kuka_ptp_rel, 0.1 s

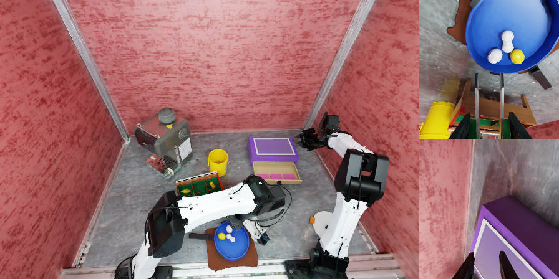R joints -19 121 96 -27 -27 61, 536 -412 134, 67 23 -71, -67 -24 -71, 23. L joints -71 117 106 -86 -17 67, 160 -23 136, 23 22 -95, -65 76 2, 38. Camera -99 62 803, 70 -1 -71, -4 -100 -2

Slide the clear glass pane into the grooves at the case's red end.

R: GRIP(24.2)
L: PTP_REL {A1 -1.44, A2 -0.04, A3 -1.08, A4 -0.12, A5 -0.07, A6 -0.71}
L: GRIP(36.7)
